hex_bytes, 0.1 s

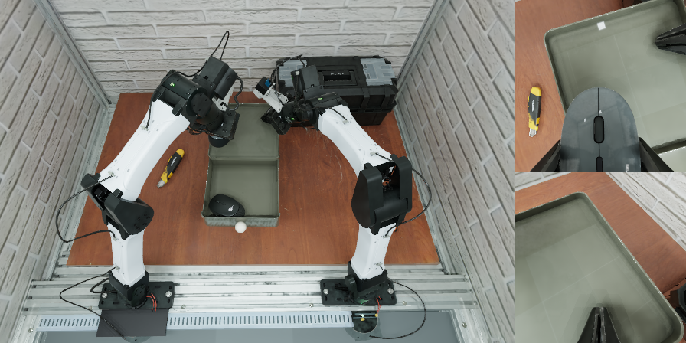R 15 686 590, -65 65 39, 51 -1 86, 0. L -104 627 507, 12 90 42, 96 1 -29, 61. Camera 908, -1 86 51, 100 2 0

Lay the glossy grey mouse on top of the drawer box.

802804802800800800FFF7BD80D8827F07D881260C
